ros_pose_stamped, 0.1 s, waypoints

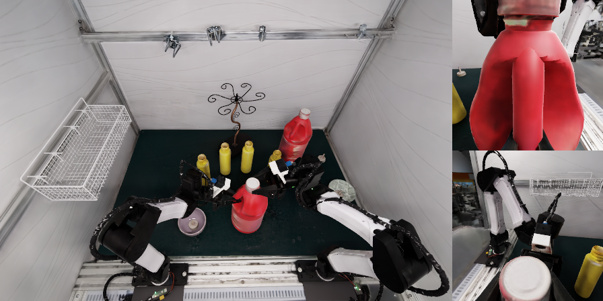R 208 -37 292, -15 99 0, 99 15 1, 47. L 214 12 187, -16 -98 -6, -99 16 0, 15. Camera -134 61 880, 64 -1 -76, -2 -100 0
right_pose: {position: {x: 0.2077, y: -0.0370, z: 0.2921}, orientation: {x: -0.458, y: -0.537, z: -0.463, w: 0.536}}
right_gripper: {position: 0.0470}
left_pose: {position: {x: 0.2135, y: 0.0117, z: 0.1871}, orientation: {x: 0.472, y: -0.556, z: 0.443, w: 0.522}}
left_gripper: {position: 0.0147}

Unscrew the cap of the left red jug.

right_pose: {position: {x: 0.2048, y: -0.0347, z: 0.2999}, orientation: {x: -0.438, y: -0.556, z: -0.438, w: 0.555}}
right_gripper: {position: 0.0423}
left_pose: {position: {x: 0.2111, y: 0.0106, z: 0.1861}, orientation: {x: 0.450, y: -0.573, z: 0.424, w: 0.538}}
left_gripper: {position: 0.0000}
